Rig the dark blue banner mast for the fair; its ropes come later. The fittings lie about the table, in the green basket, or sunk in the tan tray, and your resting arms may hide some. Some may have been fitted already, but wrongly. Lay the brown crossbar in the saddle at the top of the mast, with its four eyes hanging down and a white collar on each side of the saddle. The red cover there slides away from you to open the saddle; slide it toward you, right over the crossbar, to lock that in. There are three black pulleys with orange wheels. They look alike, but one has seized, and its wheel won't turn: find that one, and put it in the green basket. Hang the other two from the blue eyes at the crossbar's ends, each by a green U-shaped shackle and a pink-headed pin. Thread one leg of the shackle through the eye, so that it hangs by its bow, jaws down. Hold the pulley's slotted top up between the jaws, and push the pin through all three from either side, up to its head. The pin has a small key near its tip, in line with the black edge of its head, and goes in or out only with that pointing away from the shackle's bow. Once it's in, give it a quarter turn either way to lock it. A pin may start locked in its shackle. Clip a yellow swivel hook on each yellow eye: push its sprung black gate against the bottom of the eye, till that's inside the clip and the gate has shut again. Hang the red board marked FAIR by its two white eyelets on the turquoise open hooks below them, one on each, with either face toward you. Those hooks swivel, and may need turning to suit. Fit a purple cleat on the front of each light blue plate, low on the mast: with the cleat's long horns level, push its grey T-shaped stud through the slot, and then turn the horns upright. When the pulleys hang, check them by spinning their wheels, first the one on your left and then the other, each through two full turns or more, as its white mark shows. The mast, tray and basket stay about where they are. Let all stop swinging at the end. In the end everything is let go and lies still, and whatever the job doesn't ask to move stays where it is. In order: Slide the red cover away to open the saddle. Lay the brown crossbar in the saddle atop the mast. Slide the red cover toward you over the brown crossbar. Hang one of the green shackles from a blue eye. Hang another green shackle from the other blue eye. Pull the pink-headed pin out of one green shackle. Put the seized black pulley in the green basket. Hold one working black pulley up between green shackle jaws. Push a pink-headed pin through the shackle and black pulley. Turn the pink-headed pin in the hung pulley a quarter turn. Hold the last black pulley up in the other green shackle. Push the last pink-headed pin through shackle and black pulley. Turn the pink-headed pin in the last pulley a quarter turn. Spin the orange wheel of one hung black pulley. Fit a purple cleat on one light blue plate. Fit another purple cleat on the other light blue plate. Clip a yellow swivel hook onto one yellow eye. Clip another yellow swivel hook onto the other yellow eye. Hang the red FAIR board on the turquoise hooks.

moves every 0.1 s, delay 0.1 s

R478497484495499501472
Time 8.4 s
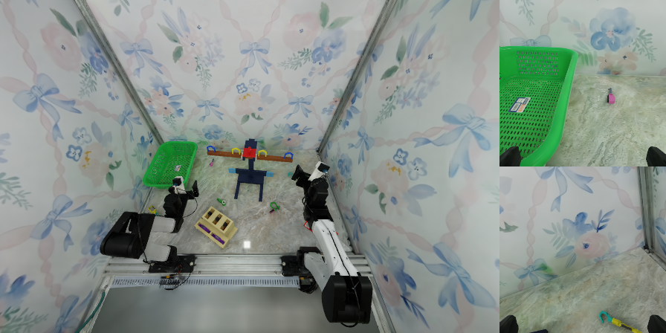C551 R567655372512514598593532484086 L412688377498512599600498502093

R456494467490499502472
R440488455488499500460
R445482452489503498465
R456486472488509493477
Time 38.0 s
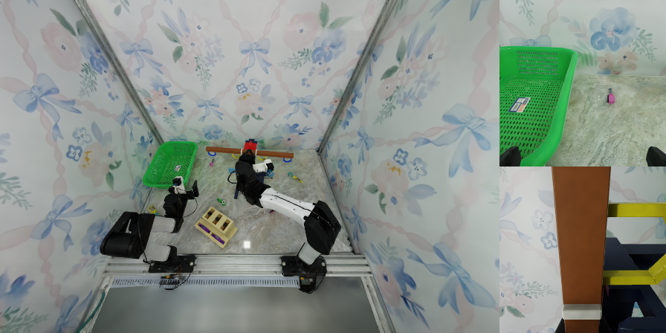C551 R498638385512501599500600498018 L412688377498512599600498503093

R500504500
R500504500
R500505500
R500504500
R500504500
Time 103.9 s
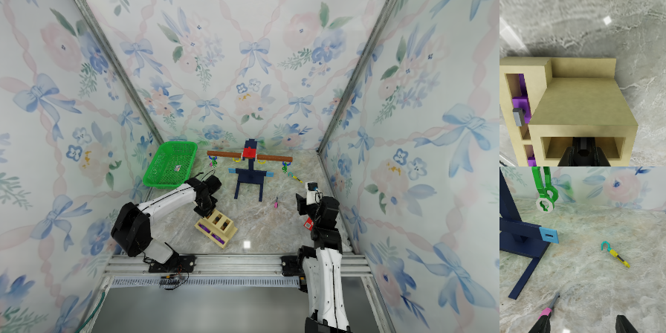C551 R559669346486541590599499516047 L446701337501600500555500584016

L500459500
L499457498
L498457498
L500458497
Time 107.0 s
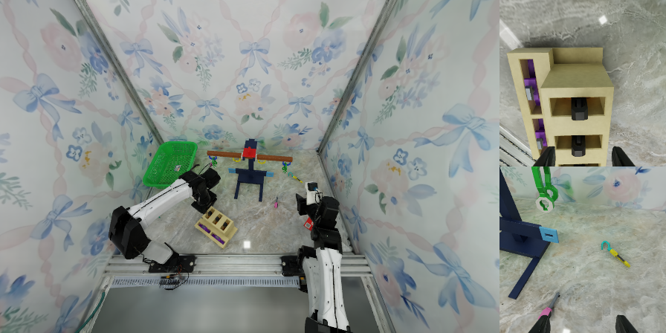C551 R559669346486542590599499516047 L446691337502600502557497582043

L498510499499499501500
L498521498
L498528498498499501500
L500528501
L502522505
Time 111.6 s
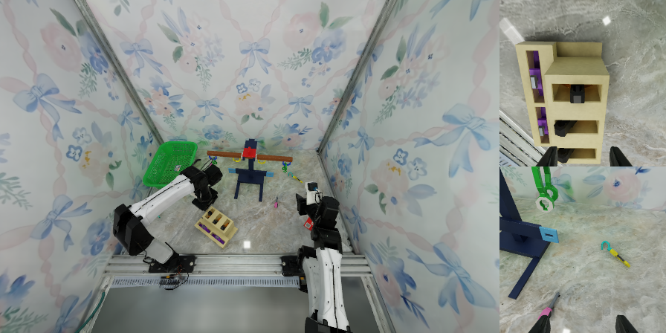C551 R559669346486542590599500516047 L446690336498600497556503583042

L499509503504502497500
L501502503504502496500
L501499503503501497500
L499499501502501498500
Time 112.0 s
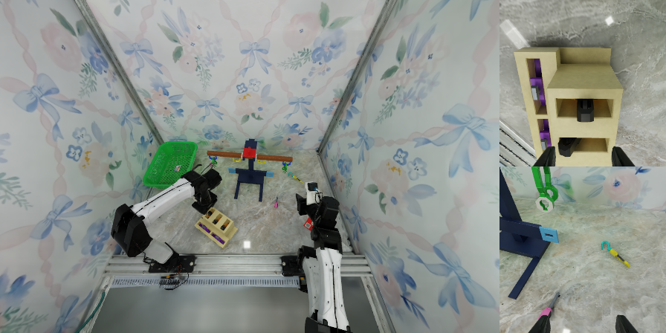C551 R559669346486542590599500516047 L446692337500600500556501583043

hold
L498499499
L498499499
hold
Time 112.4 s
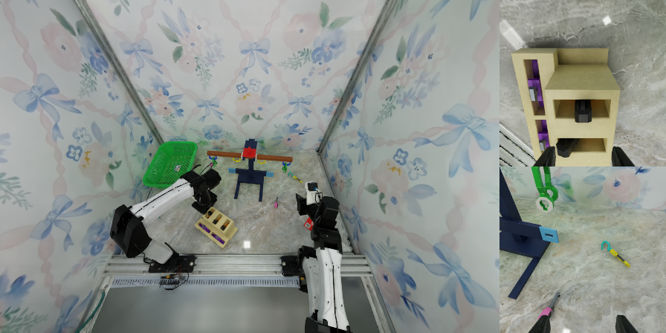C551 R559669346486542590599500516047 L446692337500600501557499582043

hold
hold
hold
L500510500500500500491
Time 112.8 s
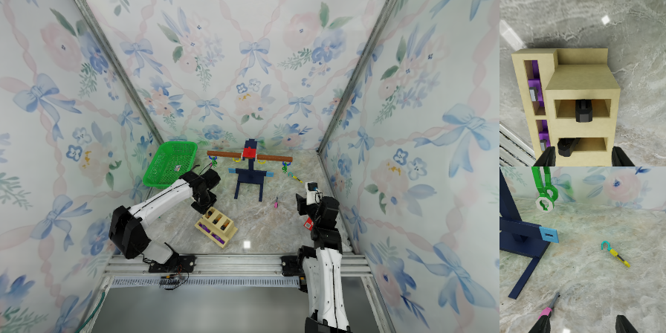C551 R559669346486542590599500516047 L446692337501600501557499582043

L500520500499500500491
L500525500499500500494
L502524503
L504521505
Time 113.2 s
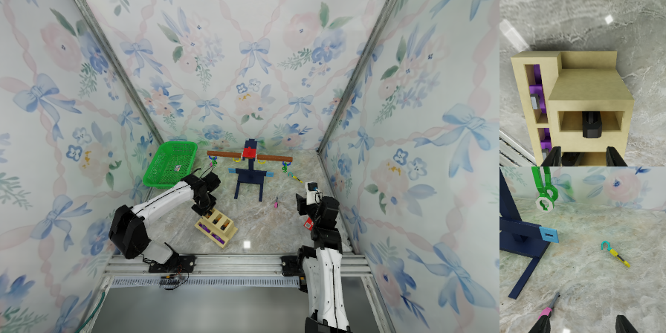C551 R559669346486542590599500516047 L445699336501600499557500582035

L504520505
L503517505
L502516504
L502511503
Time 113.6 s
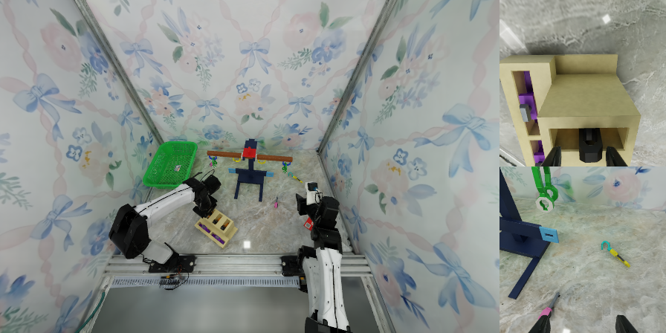C551 R559669346486542590599500516047 L446702336502600501557498582035

L502508502
L501506502
L501506501
L500506500
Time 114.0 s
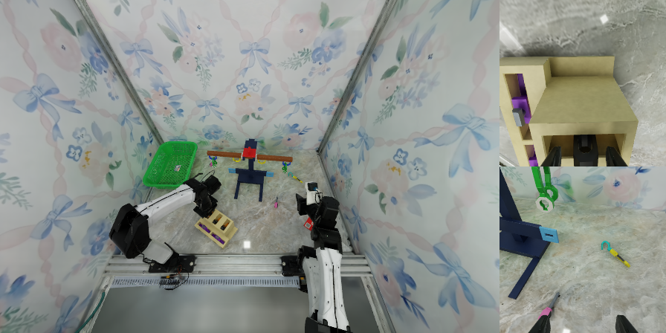C551 R559669346486542590599500516047 L446703337502600502557497582035

L500506500
L500505500
L500502500
hold
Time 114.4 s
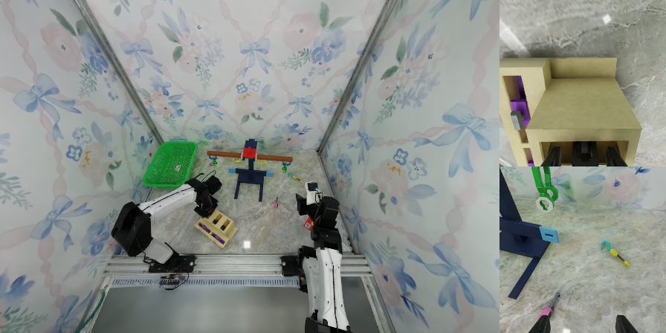C551 R559669346486542590599500516047 L446704337501600500557499582035

hold
L500499500500499500471
L500499500500499500471
L500499500500499500486
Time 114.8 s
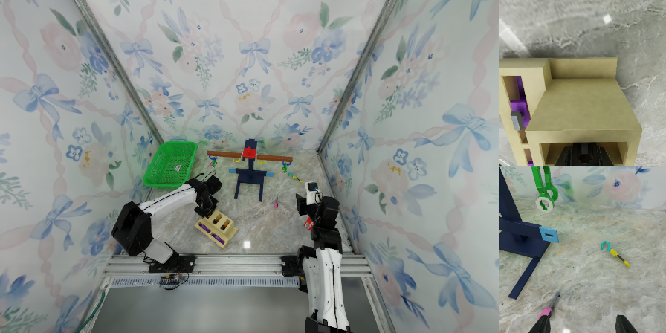C551 R559669346486542590599500516047 L446704337501600500557500582016

L500499500500500500490
L500499500500500500490
L500500500500500500490
hold
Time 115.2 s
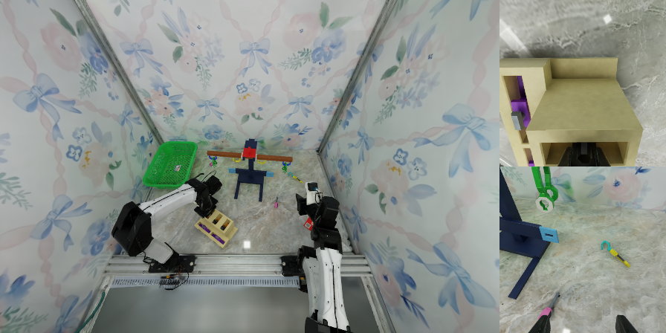C551 R559669346486542590599500516047 L446704337501600500557500582016

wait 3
L500497499
L500494497499500501490
L500494497
L500491497
L499489498
L499488498
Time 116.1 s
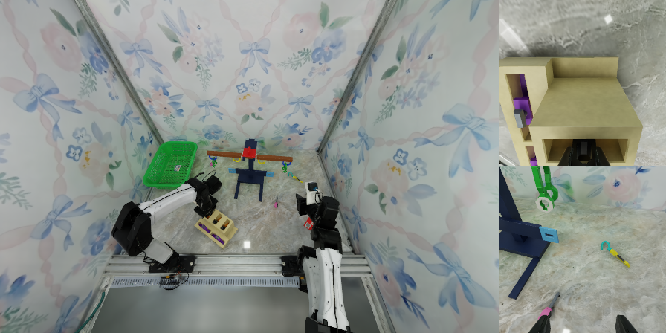C551 R559669346486542590599500516047 L446703337501600499557500582016

L499487497
L499487497
L499486498
L499488497
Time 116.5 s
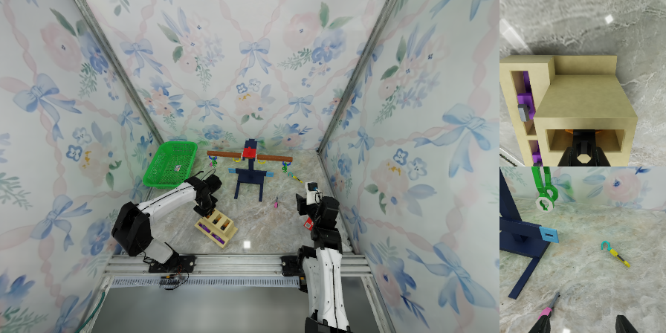C551 R559669346486542590599500516047 L446701337500600499557501582016

L499487497
L499486497
L499484497
L499486497
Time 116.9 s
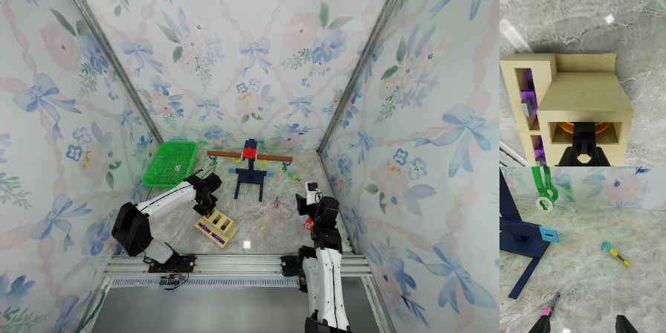C551 R559669346486542590599500516047 L446699337500600498557501582016

L499487497
L499486497
L499484497
L499482497
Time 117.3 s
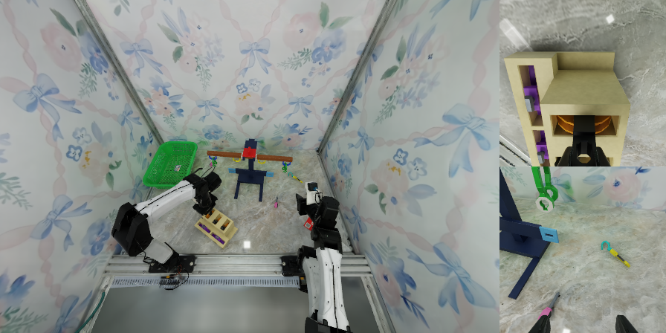C551 R559669346486542590599500516047 L446697337500600498557502582016

L499483497
L498482497
L498486497
L498485497
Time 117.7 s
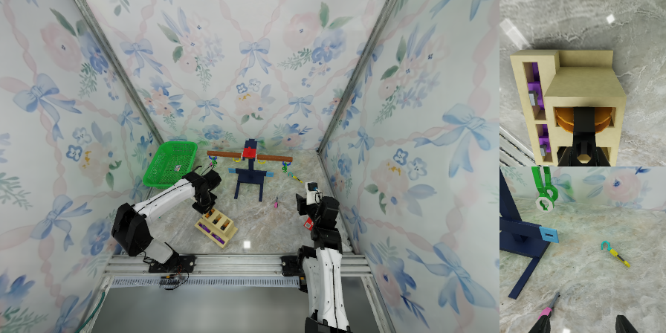C551 R559669346486542590599500516047 L446694337500600498557502582016

L499485497
L499482497
L498485497
L499485497
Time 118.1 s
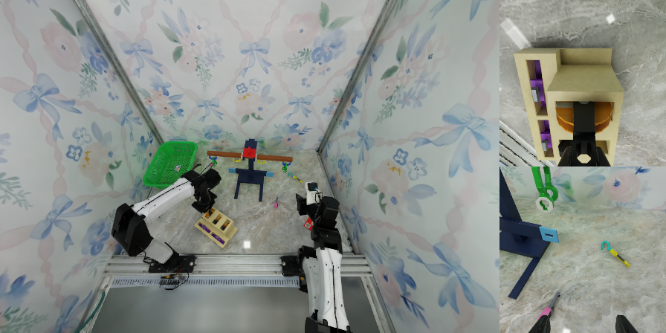C551 R559669346486542590599500516047 L446692337500600498557502582016

L499485497
L499483498
L499482498
L499483498
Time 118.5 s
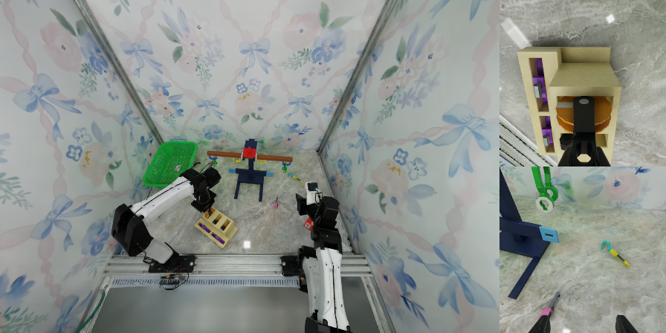C551 R559669346486542590599500516047 L446689337500600498557502582016

L500483498502500499490
L499484498
L499484498
L500483498
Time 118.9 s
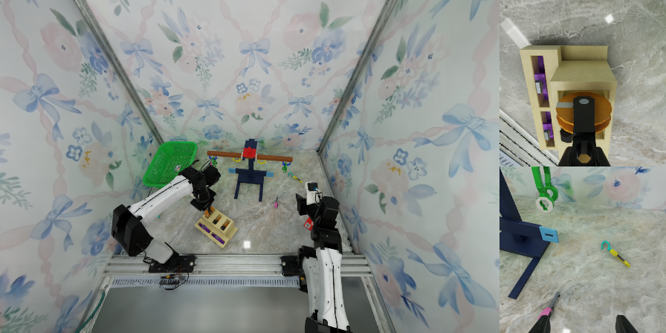C551 R559669346486542590599500516047 L446686337500600498557501582016

L500486498
L499490498
L499493497
L499494497
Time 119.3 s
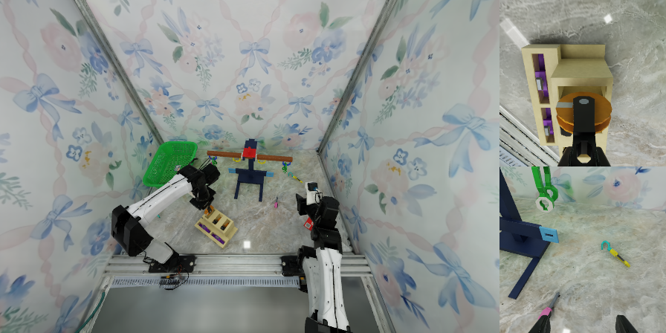C551 R559669346486542590599500516047 L446684337500600499557501582016

L500494498
L500494498
L500494498
L500494499
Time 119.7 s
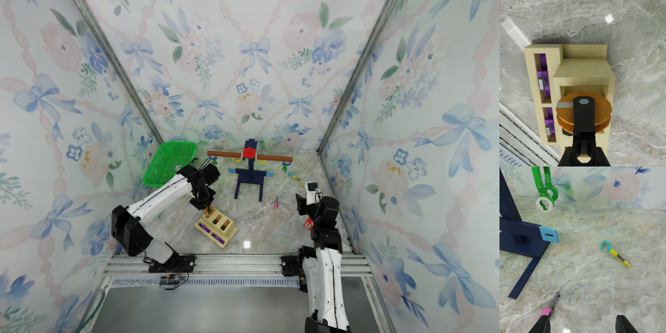C551 R559669346486542590599500516047 L446684337500600499557501582016

L500496499
L500497500
hold
hold
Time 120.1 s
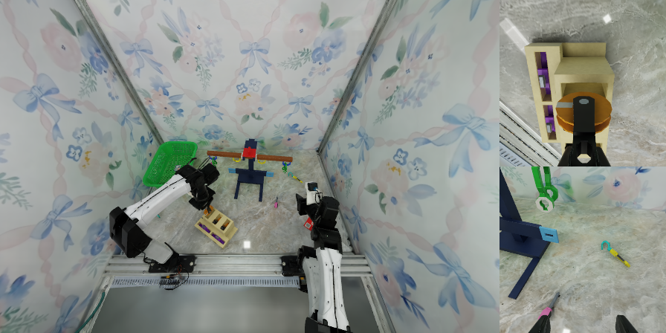C551 R559669346486542590599500516047 L446683336501600500557500582016

hold
L510501501
L517501502
L520502502
L518506503
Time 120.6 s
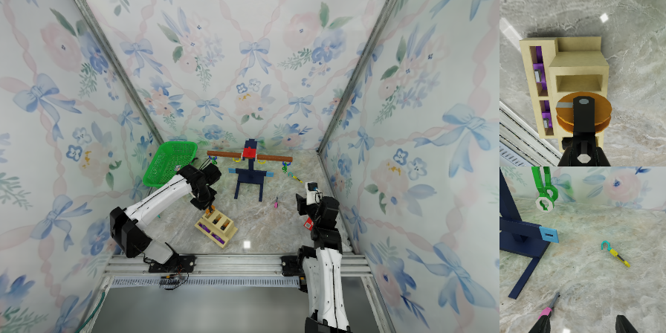C551 R559669346486542590599500516047 L451681336502600501558498581016

L514508502
L510507503
L505506503
L502506503
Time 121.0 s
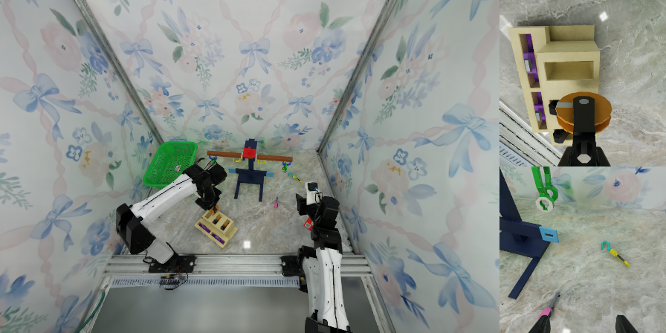C551 R559669346486542590599500516047 L454682336502600501557498582016

L501509503
L501512503
L502513503
L502516503
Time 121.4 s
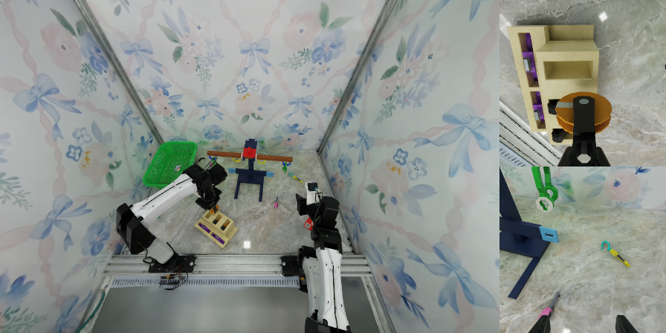C551 R559669346486542590599500516047 L454682337502600501557498582016

L501519503
L501520503
L501517503
L501515503
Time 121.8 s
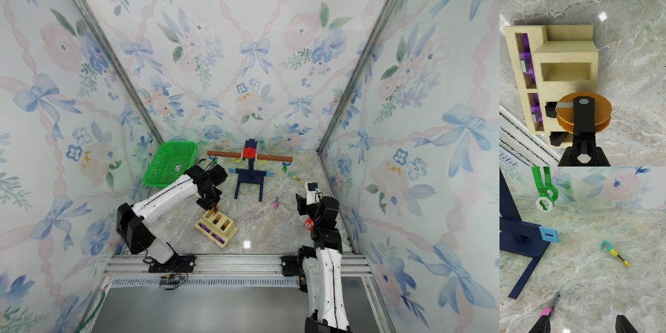C551 R559669346486542590599500516047 L454683337502600501557498582016

L500513502
L500513502
L500512501
L500512501
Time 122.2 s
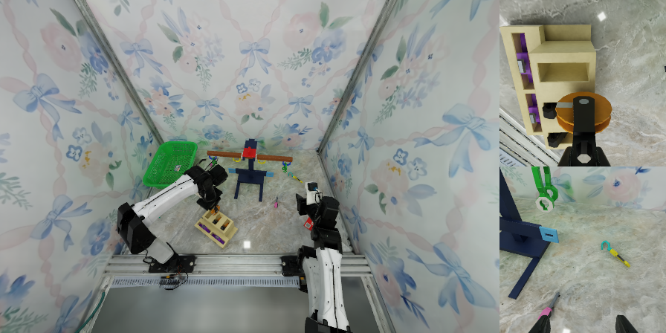C551 R559669346486542590599500516047 L454685337502600501557498582016

L499511501
L500507501
L499505501
L499505501
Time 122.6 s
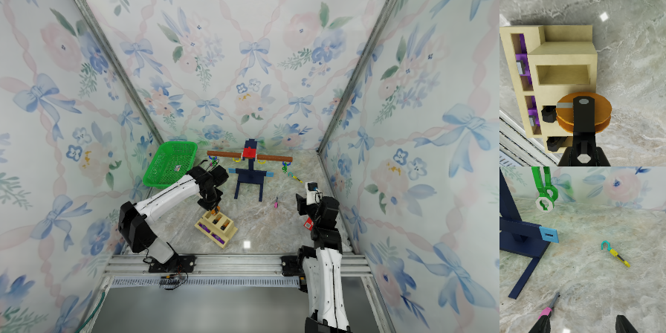C551 R559669346486542590599500516047 L454685337502600501557498582016

L496505495
L493506490
L490506486
L488506483
L488506483497500503490
L487506482496500504490
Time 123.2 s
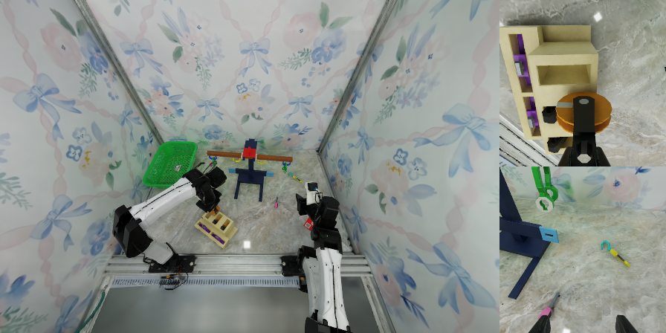C551 R559669346486542590599500516047 L454685336505600505557493582016

L486506480495500505490
L484507478494500505490
L484507477493500505490
L483507477493500506490
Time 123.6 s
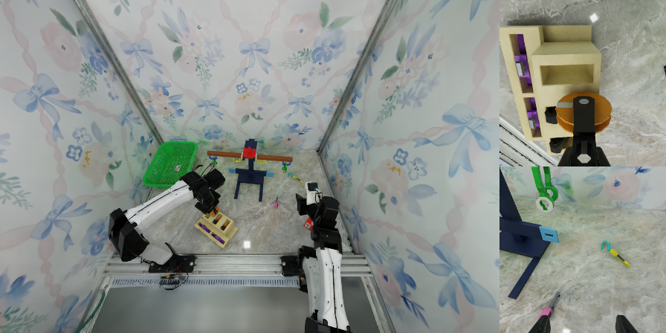C551 R559669346486542590599500516047 L453685334506600507556491582016

L483507477492500506490
L484507479492500506490
L485507481492500506490
L486507482492500506490
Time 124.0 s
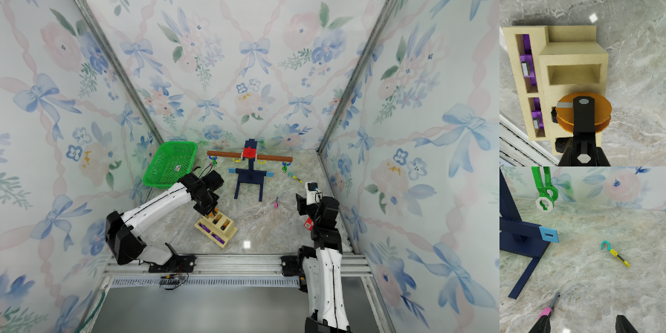C551 R559669346486542590599500516047 L452685333506600507556491582016

L487507482492500506490
L487507482492500506490
L487507482492500506490
L487507482492500506490
L487507482492500506490
L487493482492500506490
L487480482492501506490
L478471492494503504490
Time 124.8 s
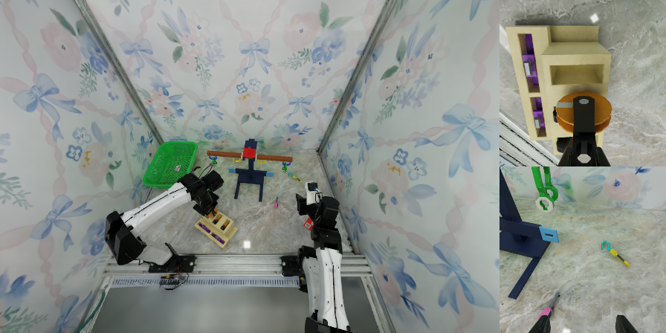C551 R559669346486542590599500516047 L450685331502600504556496583016

L474466508499504500490
L459472526503508496490
L448477537506513495490
L444478544510517494490
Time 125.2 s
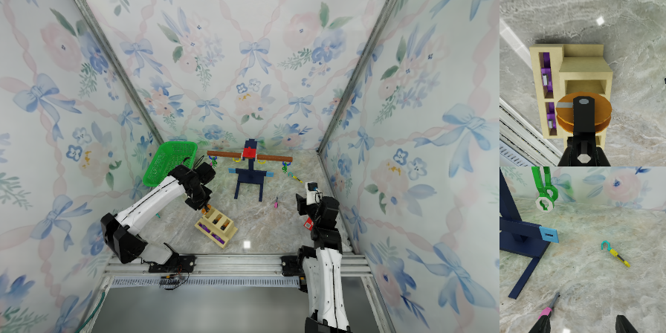C551 R559669346486542590599500516047 L436677341504600505556494583016

L447475548514522494490
L451474551517524495490
L453475556519525497490
L453479559519525501490
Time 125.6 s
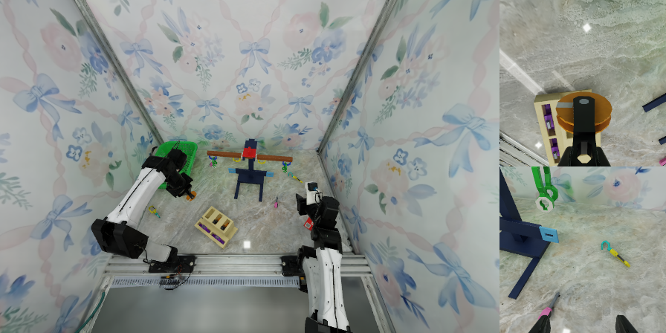C551 R559669346486542590599500516047 L416671355508598516565482574016

L452480560520525503490
L451478562521524506490
L450475563523523509490
L453484564523522512490
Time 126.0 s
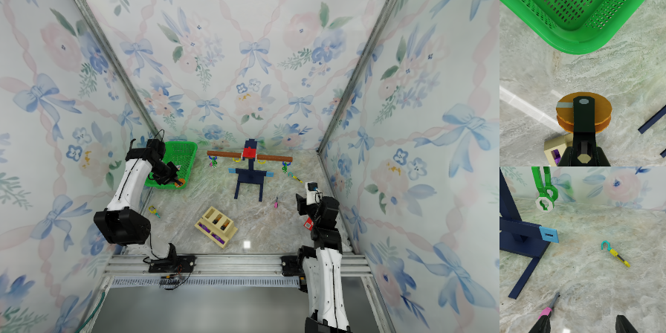C551 R559669346486542590599500516047 L399668372506595530577477559016

L456495564522521515490
L462514565521519517490
L465526568521517518490
L465535569521515520490
